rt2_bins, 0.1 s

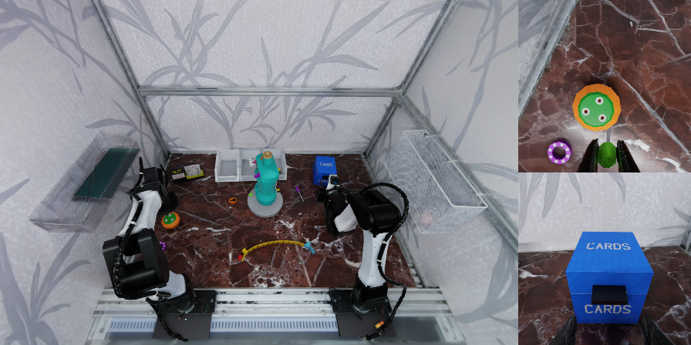R 469 -272 81, 98 -11 -15, -11 -99 0, 51. L 309 422 129, 30 19 -93, 49 -87 -2, 12. Camera -120 57 887, 63 -1 -77, 0 -100 1

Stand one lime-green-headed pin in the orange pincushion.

0 128 128 128 128 128 128 107 128 128 127 127 128 128 241
